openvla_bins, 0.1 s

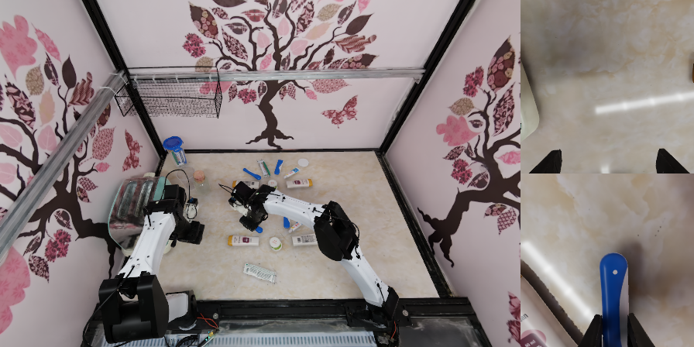R -37 201 937, -17 52 84, 59 -63 51, 19. L -248 224 822, 4 52 85, 99 12 -11, 71. Camera 881, -1 -64 -77

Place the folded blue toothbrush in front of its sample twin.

128 129 129 127 129 128 12 128 128 128 128 128 128 200
